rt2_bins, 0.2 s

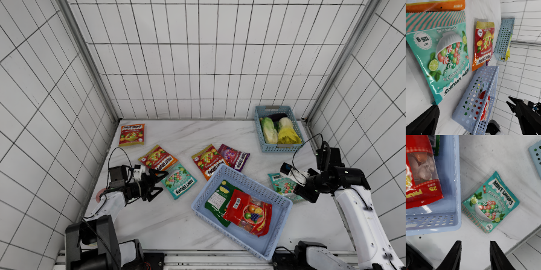R 223 -300 172, 34 13 -93, 79 -58 20, 36. L 281 228 105, 49 -75 -43, 27 -34 90, 88. Camera -126 55 890, 65 0 -76, 0 -100 0

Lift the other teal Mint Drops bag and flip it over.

0 132 135 133 135 136 118 156 129 129 116 128 128 136 14
